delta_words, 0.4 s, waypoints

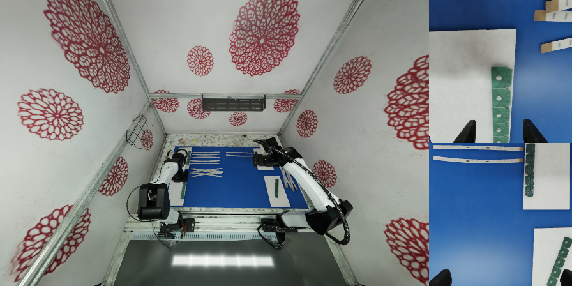R 294 645 397, -1 91 42, 100 1 0, 93. L -225 814 349, -1 100 1, 100 1 0, 42. Camera 881, 0 76 65, 100 0 0

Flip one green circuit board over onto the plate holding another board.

R right 0 tipaway 0 L right 2 down 47 near 6 tipnear 1 tipright 1 close 1
